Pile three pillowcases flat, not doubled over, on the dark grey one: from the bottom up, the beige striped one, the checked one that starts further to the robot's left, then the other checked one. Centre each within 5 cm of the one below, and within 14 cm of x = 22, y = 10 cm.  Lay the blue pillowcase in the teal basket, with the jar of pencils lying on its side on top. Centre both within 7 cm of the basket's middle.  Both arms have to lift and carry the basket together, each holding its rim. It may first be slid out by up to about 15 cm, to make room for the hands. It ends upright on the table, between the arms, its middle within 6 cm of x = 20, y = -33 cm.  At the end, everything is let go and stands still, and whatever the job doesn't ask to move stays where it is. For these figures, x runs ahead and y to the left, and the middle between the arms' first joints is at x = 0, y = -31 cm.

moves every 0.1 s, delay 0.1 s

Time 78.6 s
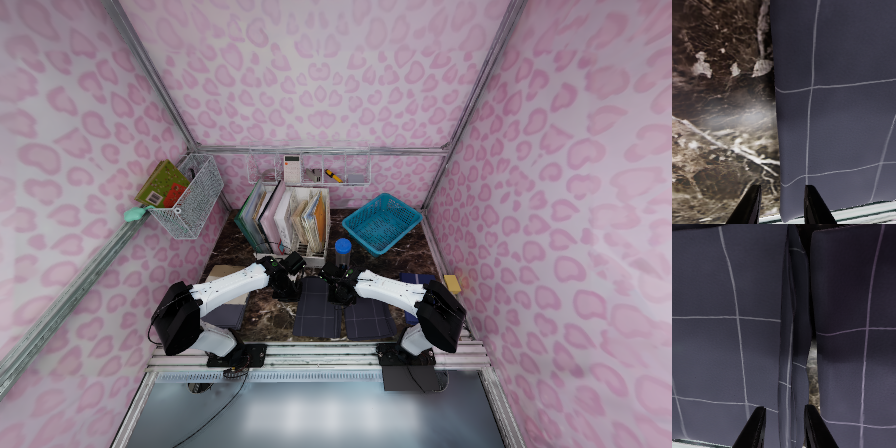C550 R499705323484598510598517494026 L459705323515599497599485493029

R510498495 L506496503
R510498495 L505496503
R509498495 L505496503
R508499495 L504496503
R506500495 L503497503
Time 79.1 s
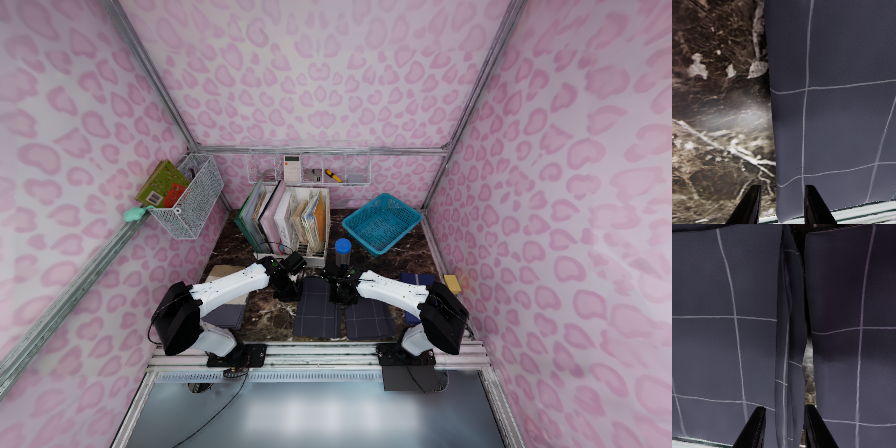C550 R500704323484598511598517494026 L460704323516599498599484494029

R505501496 L502499502
R503501497
hold
hold
hold
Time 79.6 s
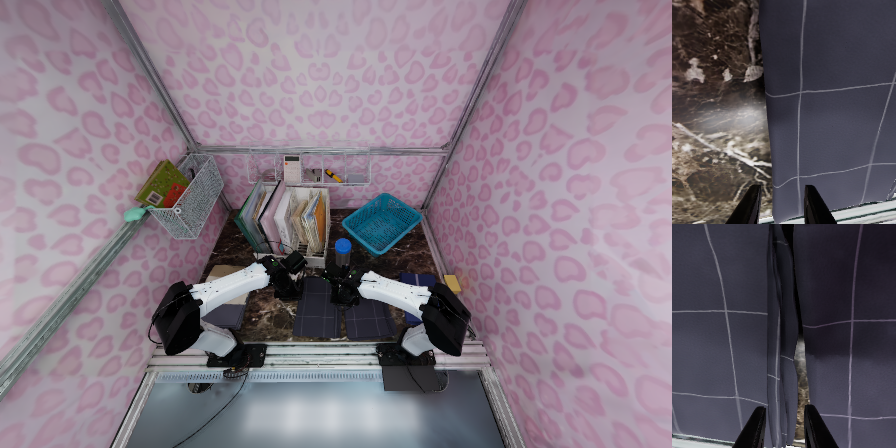C550 R502704322485598510599516494026 L461704323516599499599484494029

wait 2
R499511502500501499500 L500512502
R498520503 L499522503
R497522504 L498525503
R495524506 L496527500
R494522507 L497523501
